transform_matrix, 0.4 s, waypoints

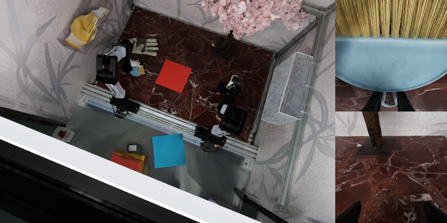R 377 -300 69, 91 8 -40, 7 -100 -3, 88. L 230 387 16, -11 10 -99, -80 -60 3, 22. Camera -177 -76 1176, 19 8 -98, 36 -93 0
right matrix: 0.402 0.071 0.913 0.377 0.004 -0.997 0.076 -0.300 0.915 -0.027 -0.402 0.069; gripper: 0.088
left matrix: 0.594 -0.797 -0.113 0.230 -0.791 -0.604 0.102 0.387 -0.149 0.028 -0.988 0.016; gripper: 0.022

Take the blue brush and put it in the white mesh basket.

right matrix: 0.375 0.337 0.863 0.359 0.448 -0.881 0.149 -0.246 0.811 0.331 -0.482 0.079
left matrix: 0.664 -0.732 -0.150 0.221 -0.737 -0.675 0.034 0.369 -0.126 0.087 -0.988 0.048; gripper: 0.000
